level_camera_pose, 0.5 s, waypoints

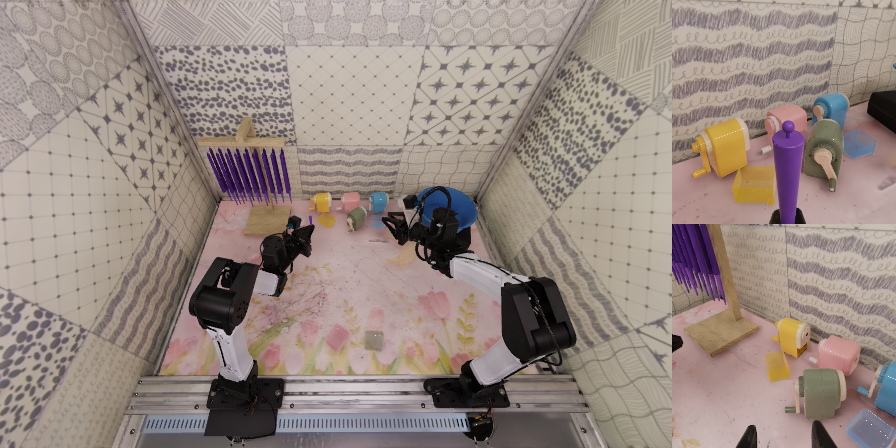R 166 654 561, -70 19 69, 71 5 71, 27. L -84 724 576, 53 4 85, 85 -2 -53, 4. Camera 881, 0 77 63, 100 0 0
R542664390430519569571505571027 L479681394553504585585498447004

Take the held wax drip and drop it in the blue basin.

R517659380416502554554501584028 L507672385583502555555499417000
